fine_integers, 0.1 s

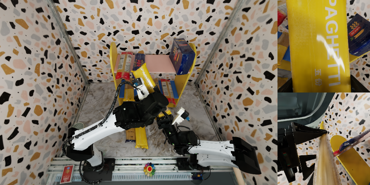R 185 -50 399, 69 44 58, 73 -39 -57, 22. L 247 -3 455, 96 -16 -25, 0 -83 55, 76. Camera -126 59 880, 65 -2 -76, -1 -100 1
18503,-4950,39885,-10789,1109,-16466,2232,24673,-316,45510,21190,4681,15631,7605

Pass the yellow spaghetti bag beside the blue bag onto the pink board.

18415,-4336,39573,-10986,694,-16500,0,24668,-194,45699,21219,4731,15549,9498
